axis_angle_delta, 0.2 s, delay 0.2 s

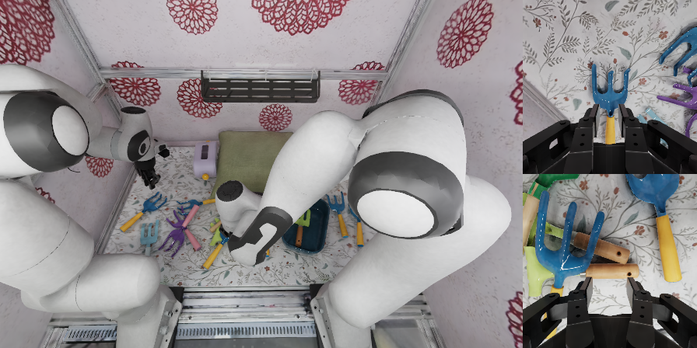R 200 25 75, 1 -2 -100, -27 -96 2, 40. L 426 401 129, -14 17 -97, -58 -81 -5, 23. Camera -129 -35 868, 63 -2 -78, -2 -100 1

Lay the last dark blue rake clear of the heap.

right position: -2.6 6.0 0.4; rotation: 0.53 -0.20 -0.82 12.7; gripper: 4.0
left position: 0.0 0.0 0.0; gripper: 2.2
